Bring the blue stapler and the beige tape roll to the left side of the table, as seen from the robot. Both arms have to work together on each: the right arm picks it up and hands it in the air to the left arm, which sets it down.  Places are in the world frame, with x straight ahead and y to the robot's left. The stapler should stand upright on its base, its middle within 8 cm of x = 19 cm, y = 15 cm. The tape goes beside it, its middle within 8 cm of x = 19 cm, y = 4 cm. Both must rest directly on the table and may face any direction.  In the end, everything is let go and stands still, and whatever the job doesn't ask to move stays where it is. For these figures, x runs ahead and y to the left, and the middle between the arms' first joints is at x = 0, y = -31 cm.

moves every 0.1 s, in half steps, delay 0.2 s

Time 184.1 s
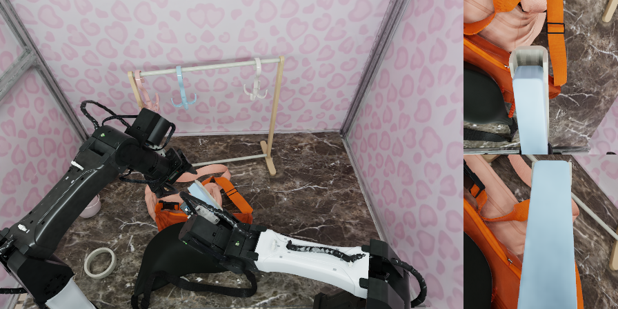C550 R488669337485562577567449554032 L468650352544587521573451548068

R492466510510506508490 L504510501
R494474507508504508490 L502504498
R497486505505502503490
hold
hold
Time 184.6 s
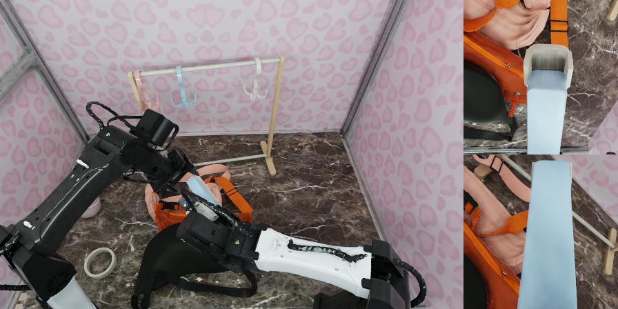C550 R487664339484557581571450549032 L469651353544588519573452549068

hold
R500504498
R500504498
R500504498
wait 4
L507514506
L516528512
L523542515
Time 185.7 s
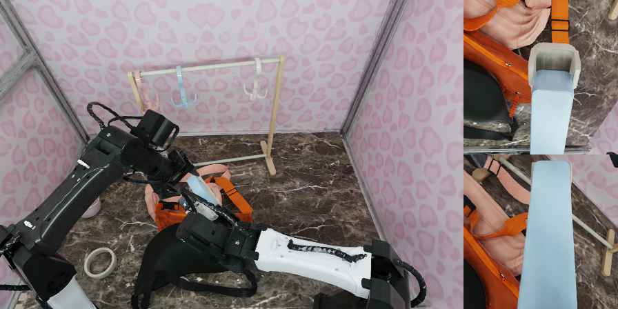C550 R487664339485557581571450549032 L469652352544588519573453549068

L526544520
L523540524504498501490
L521534525504498501490
L516524522504498501490
L510520519502496500495
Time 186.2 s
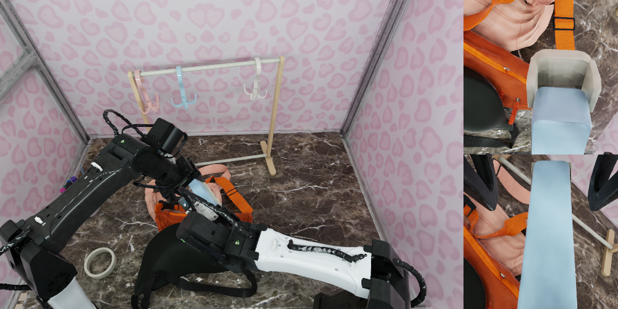C550 R487664339485557581571449549032 L474660354545588517574453549059

L505514513
L502510511
L500510508502498502470
L498510508501498504470
L498510508499498504483
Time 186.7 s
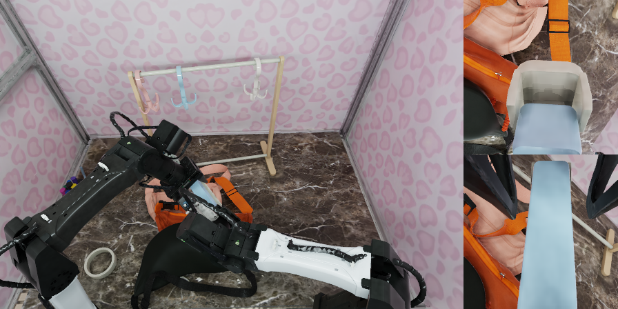C550 R487664339485557581571449549032 L475662355546587519573452549036

L500506508502498502494
L500506508502498502494
L498504508502498502494
R496498499 L498504508502498502504
R496498499 L498502508
R496496499 L498502508
R496496499 L499500506
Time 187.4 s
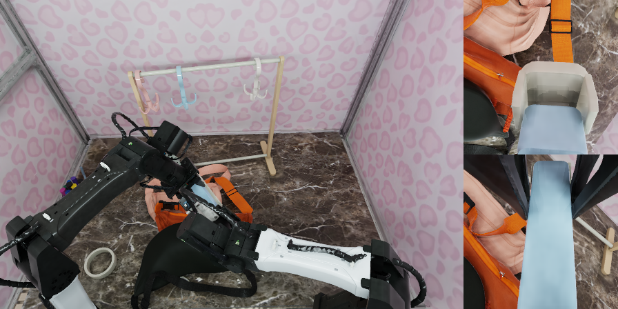C550 R487665339485557581571449549032 L475662355545587518573452549030

R496496499 L498500508
R496494499 L498498508
R496494499 L499498506
R496494499 L499498504
R496494499 L499498504
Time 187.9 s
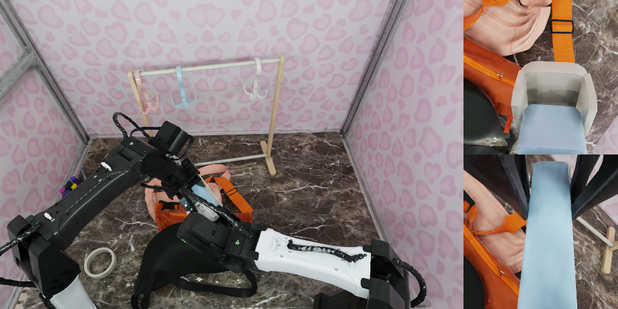C550 R487665339486558580571449549032 L475663355544588518574453549030

R496494499 L499498504
R496494499 L499498504
R496496499 L499498504
R496496499 L499498504
R496496499 L499498504
R496496499 L499498504
R496496499 L499498504
R496496499 L499498504
R496496499502500502528 L499498504502500498490
R496496499502500502528
R502500500500502502520
R523516509495506495500 L504494482495504495490
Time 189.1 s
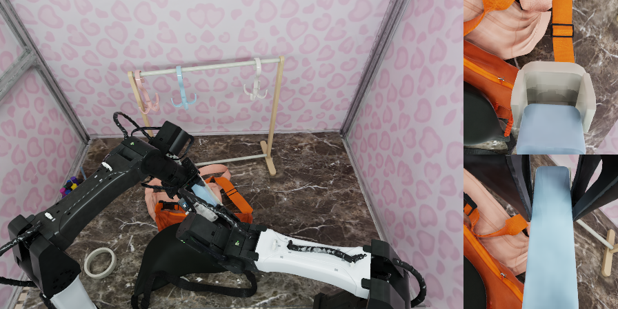C550 R484662338481555581571451550058 L475663358542588522573453549030

R527520508494508490500 L505492477493506494490
R525520506494506490500 L505492477493506496490
R520516494495504493500 L491490484493506496490
R515508487497502495500 L477490493495504497490
R512496474 L458490497
